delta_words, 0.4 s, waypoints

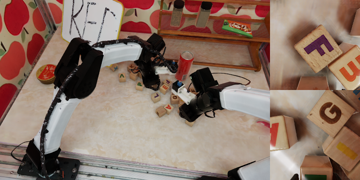R 197 670 360, -21 94 26, 78 0 62, 39. L 83 671 502, 34 94 4, 11 0 -99, 46. Camera 695, 0 82 57, 100 0 0

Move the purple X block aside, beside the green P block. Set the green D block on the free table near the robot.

R right 1 down 3 away 1 tipaway 0 close 1 L down 1 away 2 tipaway 0 close 3
